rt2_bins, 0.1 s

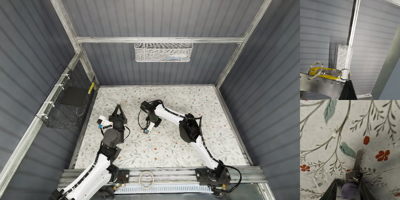R 333 44 13, 0 -2 -100, 54 84 -2, 35. L 295 246 320, 97 8 21, -22 16 96, 2. Camera -104 78 900, 61 -1 -79, -2 -100 0

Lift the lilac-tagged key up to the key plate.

0 127 127 128 128 128 125 159 128 128 128 128 128 128 255
